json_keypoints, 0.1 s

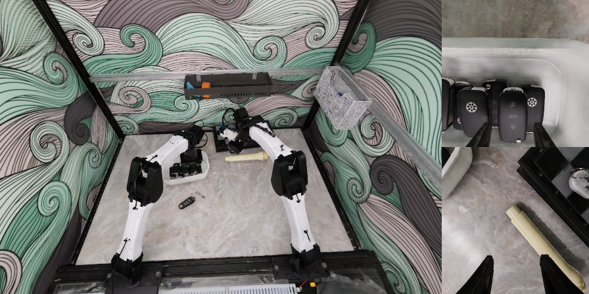R 495 -100 130, 27 27 -92, 78 -63 4, 47. L 464 111 59, 19 5 -98, 18 -98 -1, 42. Camera -108 -21 856, 65 -1 -76, -4 -100 -2
{"right": {"points": [462.6, -132.2, 241.0, 469.0, -78.8, 128.7, 520.6, -120.8, 131.4]}, "left": {"points": [441.2, 105.7, 176.5, 469.1, 80.8, 58.4, 458.0, 141.9, 59.2]}}

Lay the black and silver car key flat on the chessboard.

{"right": {"points": [441.8, -115.0, 255.4, 432.0, -58.5, 144.8, 491.1, -89.5, 143.9]}, "left": {"points": [430.7, 124.1, 222.9, 461.4, 98.6, 105.6, 451.4, 159.6, 106.0]}}
